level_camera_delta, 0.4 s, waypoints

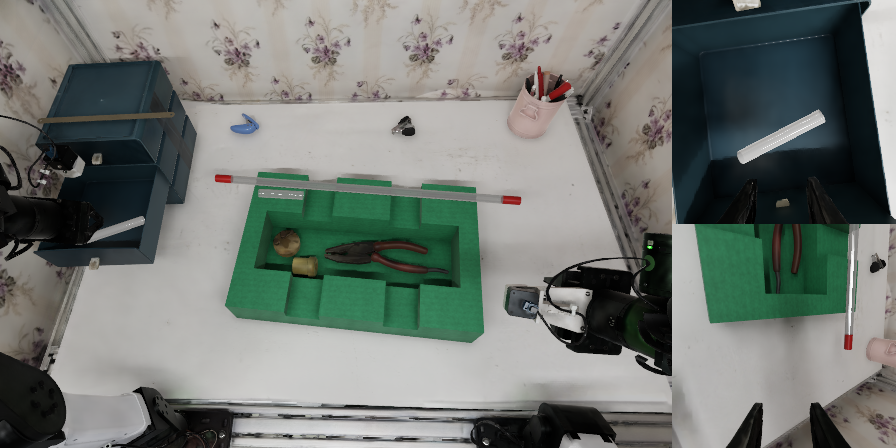R 277 545 172, -19 84 51, 14 -49 86, 32. L -451 579 322, 1 89 45, 99 4 -10, 32. Camera 748, -4 88 47, 100 4 0

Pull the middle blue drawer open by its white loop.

R500500500500500500501 L518504517498564509499
